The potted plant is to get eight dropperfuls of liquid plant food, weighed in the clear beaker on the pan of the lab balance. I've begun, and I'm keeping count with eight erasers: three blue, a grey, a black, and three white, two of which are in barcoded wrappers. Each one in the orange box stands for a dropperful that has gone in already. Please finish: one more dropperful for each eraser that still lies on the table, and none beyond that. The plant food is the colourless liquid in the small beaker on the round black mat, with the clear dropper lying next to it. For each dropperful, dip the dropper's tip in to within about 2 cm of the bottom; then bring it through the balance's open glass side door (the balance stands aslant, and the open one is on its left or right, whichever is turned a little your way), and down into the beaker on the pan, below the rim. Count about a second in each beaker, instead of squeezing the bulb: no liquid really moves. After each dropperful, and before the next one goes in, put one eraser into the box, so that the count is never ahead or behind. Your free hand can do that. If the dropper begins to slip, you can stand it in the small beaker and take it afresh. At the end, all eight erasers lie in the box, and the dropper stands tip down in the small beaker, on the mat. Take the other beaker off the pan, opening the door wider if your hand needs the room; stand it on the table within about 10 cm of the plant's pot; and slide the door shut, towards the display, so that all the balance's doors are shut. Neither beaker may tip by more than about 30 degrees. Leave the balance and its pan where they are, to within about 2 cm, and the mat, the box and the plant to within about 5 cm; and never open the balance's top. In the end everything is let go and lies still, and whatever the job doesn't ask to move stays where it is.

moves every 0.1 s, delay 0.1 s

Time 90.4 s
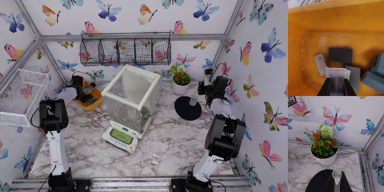C551 R587667412489539591599497513011 L394716421489587548575539447022

L499490501
L500491501
L501491501
L500491501
L501493501
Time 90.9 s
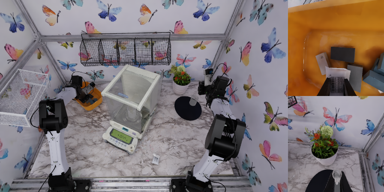C551 R587667412489539591599498513011 L393715421489587548575539447022

L501496501
L500499500
hold
hold
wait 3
R500508501 L501501500500500500534
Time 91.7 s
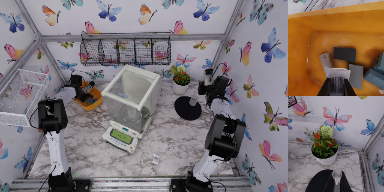C551 R587667412489539591599498513011 L393713422488586550575540448022

R501515501501500499490 L500502500499500500534
R501527502 L500502500500500500523
R501537501
R501544500 L501493499499500500500
R502543499 L501485497
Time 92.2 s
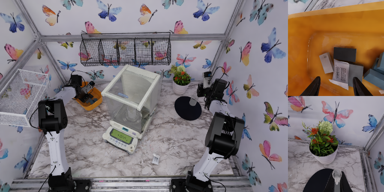C551 R588675413489540591599498513011 L393713422488586550575540448055

R502535499502501499490 L501470497
R501527499 L501456499
R501514499503500499490 L509451491502498496500
R501506499 L516454480503496493500
L529464458503493487500
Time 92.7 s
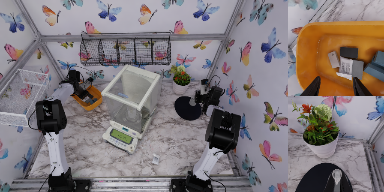C551 R588688413489541591599499513011 L393702421488585551577540450055

R500501498 L539474445503491483500
R499503498 L551480438505490480500
R498504497 L556479442509489479500
R498504497 L554480446512489478500
R499504497 L551481450514488479500
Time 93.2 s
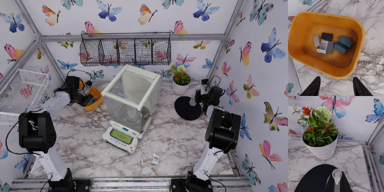C551 R588687413489539591599498513011 L407692396497585553588527461055

L546486457515489480500
L542489462515490481500
L536492468514491483500
L532493472513491484500
R499490499499500500490 L530494474512492486500
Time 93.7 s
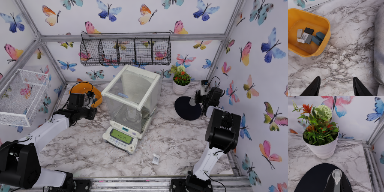C551 R588688413489539591599498513011 L425688374509575565596511473055

R498480498498500500490 L529495473512492487500
R498456497 L529497472510493488500
R498428498501500500490 L529497473509494488500
R493406492512499501490 L529499474506496490500
R486401483520498503490 L530500474504497493500
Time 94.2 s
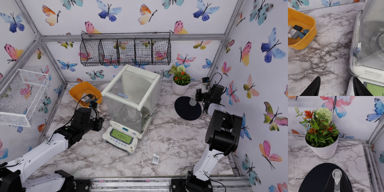C551 R588680412488541591599499513011 L438687360518565574597499477055

R469420463524493512490 L531502475502498497500
R456437451526489519490 L532504476500499501500
R446453444523485525490 L532508475498500505500
R442454445523482527490 L531510475496501509500
R441454446521479527490 L537511474496503513500
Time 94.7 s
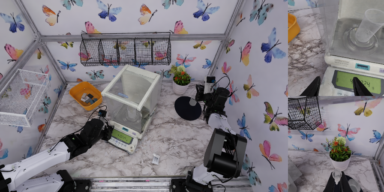C551 R576658396476514596597511522011 L455687348525563573596496471055

R439457445518477526490 L541509474497504515500
R439463445514476524490 L547512471498505516500
R441467446512476522490 L549515469498504517500
R448473451509478518490 L554521467498502514500
R455477457508480515490 L557524467497500511500
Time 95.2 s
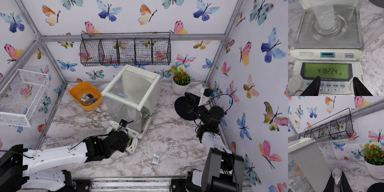C551 R554651376452489587581533549011 L477691334525571566590508458055

R460481462507483512490 L558530468495495507500
R462484464506485511490 L558533469493492503500
R461488468507487509490 L555536473491488500500
R461490471508490508490 L550538475489486498500
R463494480510494505490 L540536481490486498500
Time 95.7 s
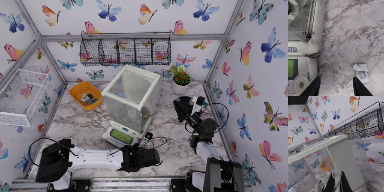C551 R537649362435477573562539568011 L506701321522577560591506459055

R466496488511500504490 L532535482490487499500
R470499498511505502490 L519533486492491501500
R472502505510509499490 L512532488494494503500
R478501510509511498490 L501535492497496505500
R482500512508511498490 L498537494498498505500
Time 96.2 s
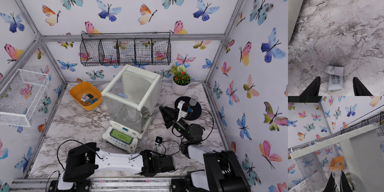C551 R520652356429471564555533576011 L519710317520581555596496471055

R485497514506510499490 L496536495499500506500
R485494515505508500490 L495533496500501505500
R492488512505507501490 L494528496500501506500
R498487509504506502490 L493523496500501506500
R502488507503505502490 L494519496500501506500
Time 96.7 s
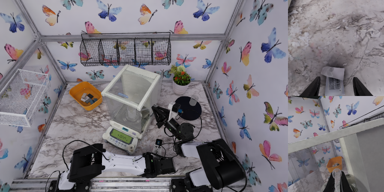C551 R513655359431471566560529575011 L519716316519582554596495473055

R502489505503504502490 L494518496500501506500
R501490504503503502490 L493518496500501506500
R500490504503503502490 L493518496500501506500
R500492504502502501490 L493516496500501506500
R500495503 L494511498500501504500
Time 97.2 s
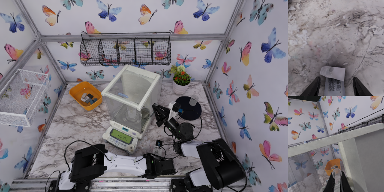C551 R513653360434468568562528574011 L519719316518582554596497472055

R500499502 L496504500
L497501501
R500502500
R499502500
R499502500
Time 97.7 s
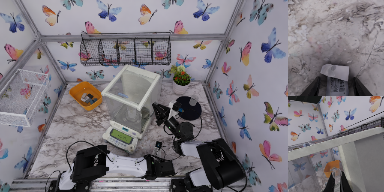C551 R513652361435467568563527573011 L518721315516583554596499472055

hold
hold
hold
hold
hold
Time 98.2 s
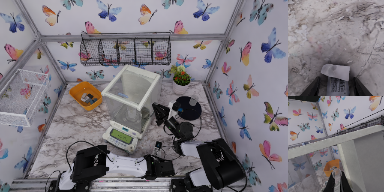C551 R513652361435468569563528573011 L518721315516583554596500472055

R500498499
R492499503 L502503502501500500491
R484499507500501501490 L504508504501501500491
R477502511499501500490 L504508504500501500482
R476509516497503498490 L504507503500501500482
R479517518496504495490 L503507502500501500482
R481523517495504492490 L502507501499500500482
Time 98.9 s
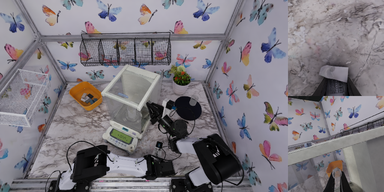C551 R505651362433468567561527575011 L518721315517582554595500470029

R484527515494504490490 L502507501499500500483
R486528513494503489490 L501507501499500500484
R492522511495503492490 L501507500499500500485
R496517508496502495490 L500507500499500500491
R499512506497502497490 L499507499498500501491
